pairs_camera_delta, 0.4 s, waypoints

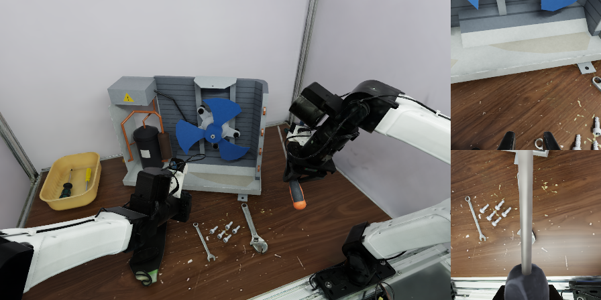R 165 68 606, -31 63 71, 95 17 27, 24. L -117 133 695, 25 -4 97, 96 18 -24, 23. Camera 657, 0 -80 -59

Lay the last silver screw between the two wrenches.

R: position x=-31 y=+18 z=+18 rotation rx=+7.3 ry=-4.9 rz=-18.0 grip=-24 | L: position x=-17 y=-16 z=-1 rotation rx=-0.4 ry=-2.3 rz=-1.4 grip=+1
